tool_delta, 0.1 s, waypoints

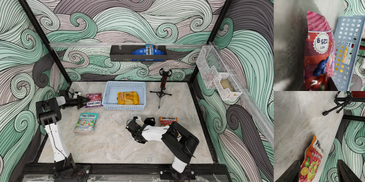R 103 830 408, 46 47 75, 27 -88 39, 53. L -398 881 622, 80 42 43, 34 -91 25, 22. Camera 912, 0 77 64, 100 0 0

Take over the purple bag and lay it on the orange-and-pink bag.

R504499500501500504501 L505508495499503504478
